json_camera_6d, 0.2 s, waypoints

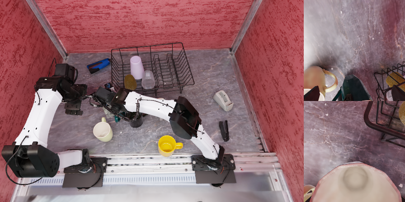R -176 32 882, -22 9 97, 88 -40 24, 83. L -323 8 816, 2 25 97, 9 -96 25, 93. Camera 889, -2 -50 -87
{"right": {"position": [-0.176, 0.032, 0.882], "rotation": [-0.414, -0.910, -0.011, 0.882, -0.404, 0.242], "gripper": 0.083}, "left": {"position": [-0.323, 0.008, 0.816], "rotation": [-0.996, -0.077, 0.045, 0.086, -0.965, 0.249], "gripper": 0.093}}

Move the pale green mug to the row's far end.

{"right": {"position": [-0.175, 0.032, 0.902], "rotation": [-0.400, -0.916, -0.034, 0.894, -0.398, 0.204], "gripper": 0.066}, "left": {"position": [-0.323, 0.008, 0.816], "rotation": [-0.996, -0.077, 0.046, 0.086, -0.965, 0.248], "gripper": 0.094}}
